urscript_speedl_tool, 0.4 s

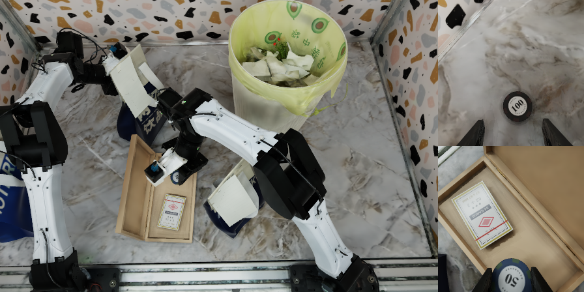R -115 767 269, -34 86 -38, -73 2 69, 38. L -279 799 603, 72 60 35, 43 0 -90, 56. Camera 843, -1 91 42, 100 1 0

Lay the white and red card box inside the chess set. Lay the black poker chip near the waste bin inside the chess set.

speedl(in_tool([0.000, 0.000, 0.000, 0.00, 0.00, 0.00]), a=5) # right
rq_move(161) # right
speedl(in_tool([0.001, -0.001, 0.000, 0.00, 0.01, 0.00]), a=5) # left
rq_move(100) # left
